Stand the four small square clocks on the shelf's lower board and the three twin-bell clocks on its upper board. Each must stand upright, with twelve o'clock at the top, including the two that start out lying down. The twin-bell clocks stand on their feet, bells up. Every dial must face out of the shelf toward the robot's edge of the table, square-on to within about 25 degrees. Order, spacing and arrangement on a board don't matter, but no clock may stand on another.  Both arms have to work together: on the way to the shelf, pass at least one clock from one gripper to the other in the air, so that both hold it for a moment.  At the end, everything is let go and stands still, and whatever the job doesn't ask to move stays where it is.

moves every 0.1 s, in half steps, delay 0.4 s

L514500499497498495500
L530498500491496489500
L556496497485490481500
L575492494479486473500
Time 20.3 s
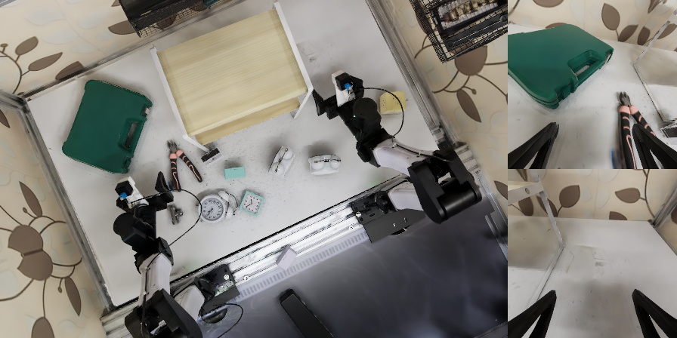C587 R557758325459540582589498546095 L426761255485548586594480528095

L553496491482484478500
L549502485476480473500
L554504481472476472500
L550498486476480476500
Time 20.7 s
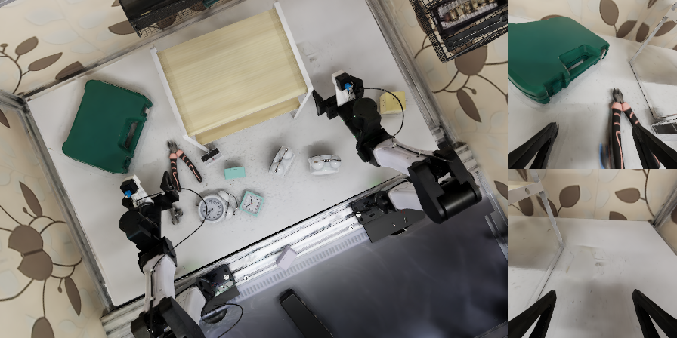C587 R557758325459540582589498546095 L435760256488553584592475529095

L557490484476478476500
L557496476473474473500
L555496477476476476500
L557490473476476476500
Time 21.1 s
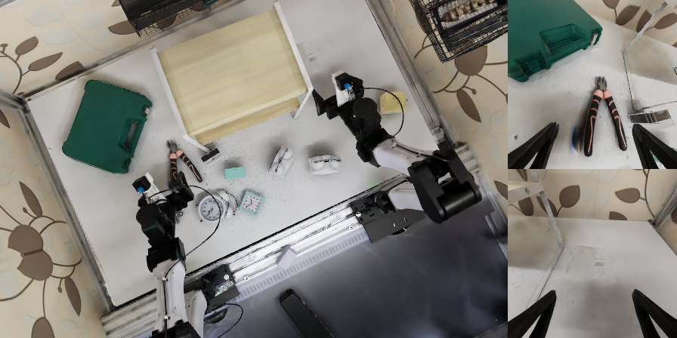C587 R557758325459540582589498546095 L446760255492563577588467536095

L559490470473474476500
L555488471475476477500
L559486470475476477495
L559488464473474476495
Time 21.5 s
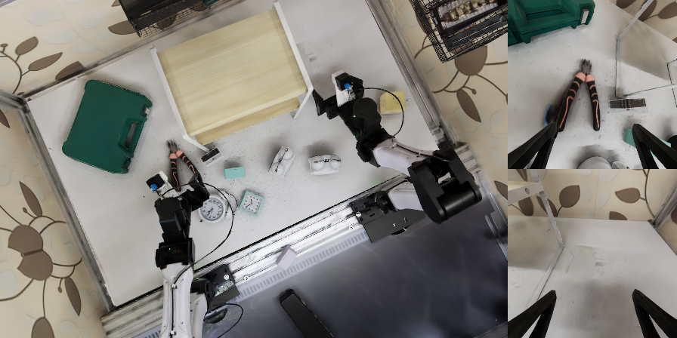C587 R557758325459540582589498546095 L456759252495572569580462546095

L558488466475474480500
L562490464475474480500
L562494461473472479500
L556498462474474482500
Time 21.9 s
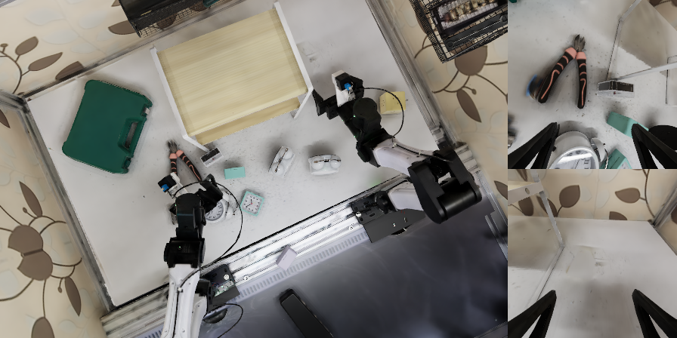C587 R557758325459540582589498546095 L468757249500580559572459556090

L559498461472474480500
L562498461469472480500
L557498463472474483500
L555498463472474483500
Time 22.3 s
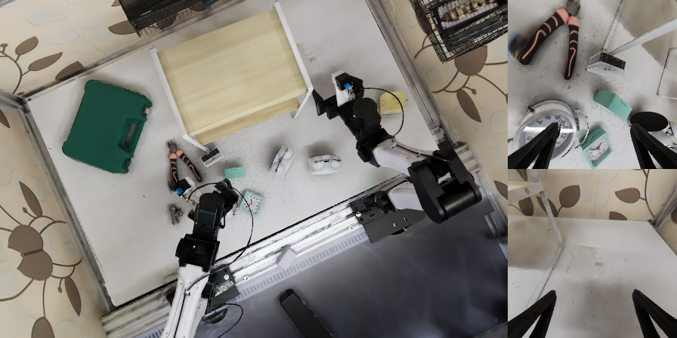C587 R557758325459540582589498546095 L481755245506586551562457565090

L550498462474474482500
L548496465475478483500
L539496471478482486500
L531502474478484488500
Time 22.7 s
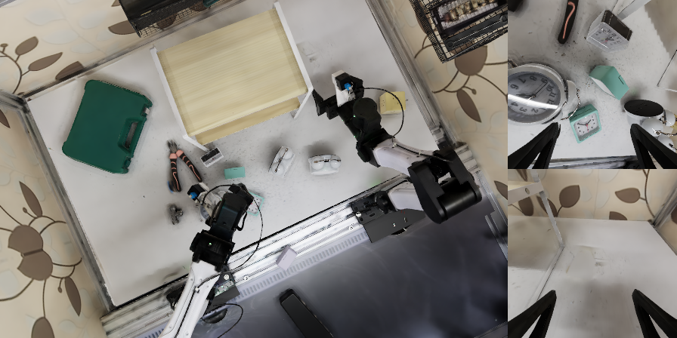C587 R557758325459540582589498546095 L492755240511590541552460575090

L526508477480486493500
L522510479480488495500
L520506480481490497500
L512502487486494498500
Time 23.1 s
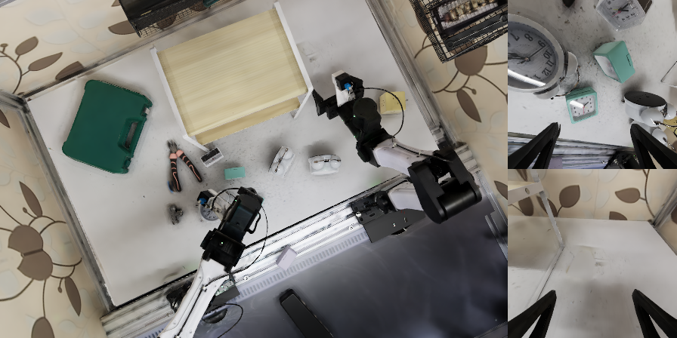C587 R557758325459540582589498546095 L499754237515593534542463582090

L506504487487496499500
L502510489487498502500
L499516489488498505500
L500516492488500505500
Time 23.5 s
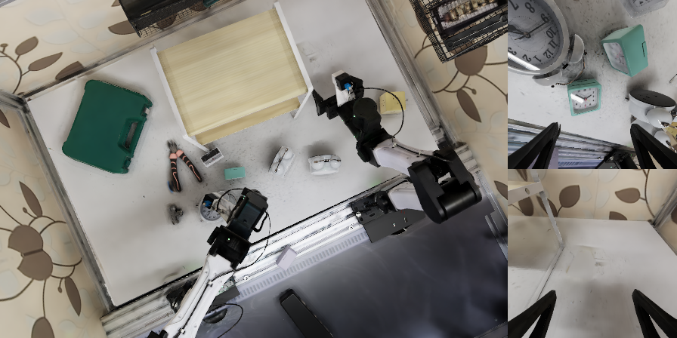C587 R557758325459540582589498546095 L502756236516594529537467587090

L500508492490500505500
L500502492493500502500
L500498494
L500496494
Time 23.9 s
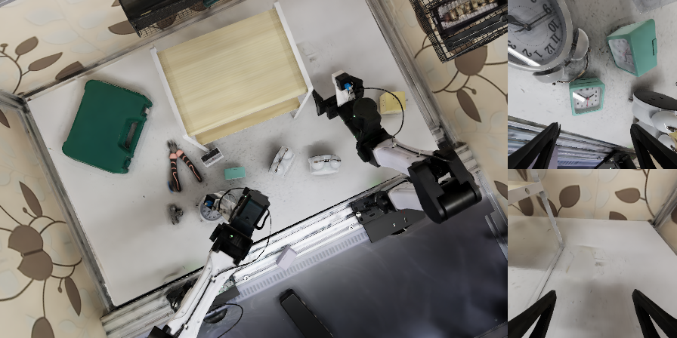C587 R557758325459540582589498546095 L502758235515596525537471588090

L500496494
L500496494
L498496493
L498496493
L498498493
L498500493
L498500493
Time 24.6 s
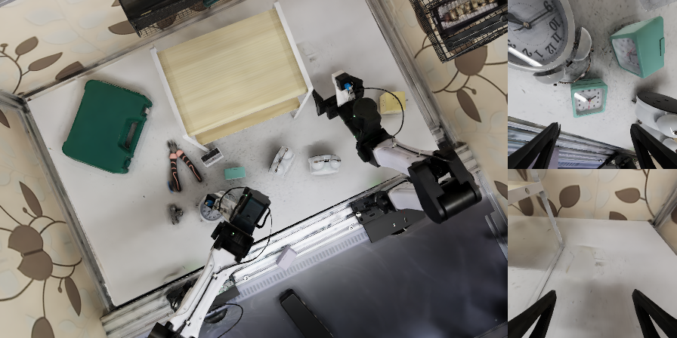C587 R557758325459540582589498546095 L502758235515596524537472589090

L498500496
L498500496
hold
hold
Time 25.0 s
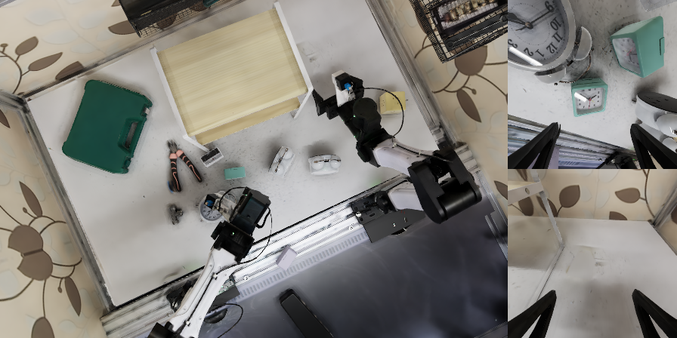C587 R557758325459540582589498546095 L502758235515596524537473589090

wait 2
L499516504492498506500
L498532514486496509500
L498556514480496514500
L495568509475496516500
L493564505477496514500
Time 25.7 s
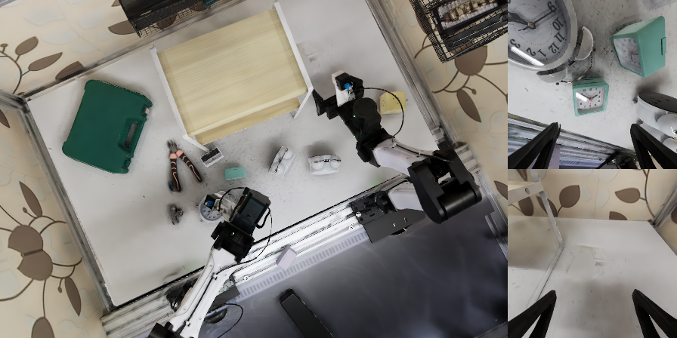C587 R557758325459540582589498546095 L502758234514596522537474589090

L493556505481498512500
L495542503486498509500
L495534503489498506500
L495520503493498505500
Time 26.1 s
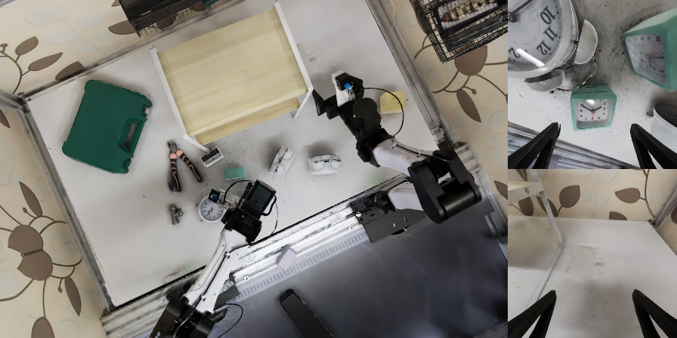C587 R557758325459540582589498546095 L503769236506599509538489592090

L496510502
L496504502499498501460
L494504500499498501460
L494504500499498501460
